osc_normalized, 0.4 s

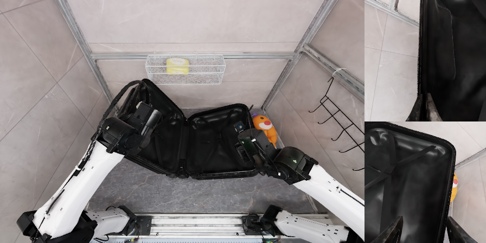R 270 -208 285, 77 -16 -61, 22 -84 50, 60. L 291 289 386, 68 58 -45, -3 -59 -81, 7. Camera -48 63 802, 64 0 -77, 0 -100 0

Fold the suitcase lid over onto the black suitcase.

[0.041, -0.113, -0.055, 0.034, 0.075, -0.176, -0.27, 0.004, -0.002, 0.000, 0.004, 0.000, -0.003, 1.00]
